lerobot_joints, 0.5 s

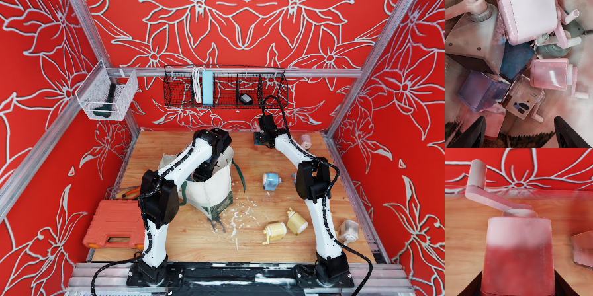R joints 18 141 126 -35 11 13, 609 -140 94, 66 2 -75, 2 -100 -1, 55. L joints -29 114 107 -83 -18 -107, 346 152 155, 14 27 -95, 97 -23 7, 73. Camera -135 67 880, 65 0 -76, 0 -100 0
{"right_j1.pos": 18.1, "right_j2.pos": 141.5, "right_j3.pos": 125.6, "right_j4.pos": -34.7, "right_j5.pos": 11.1, "right_j6.pos": 13.2, "right_grip.pos": 60, "left_j1.pos": -29.3, "left_j2.pos": 114.1, "left_j3.pos": 106.7, "left_j4.pos": -83.3, "left_j5.pos": -18.0, "left_j6.pos": -107.0, "left_grip.pos": 79}

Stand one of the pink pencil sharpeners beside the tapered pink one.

{"right_j1.pos": 17.5, "right_j2.pos": 142.4, "right_j3.pos": 123.6, "right_j4.pos": -34.2, "right_j5.pos": 10.8, "right_j6.pos": 13.2, "right_grip.pos": 16, "left_j1.pos": -30.2, "left_j2.pos": 116.4, "left_j3.pos": 104.8, "left_j4.pos": -87.2, "left_j5.pos": -21.6, "left_j6.pos": -109.8, "left_grip.pos": 79}
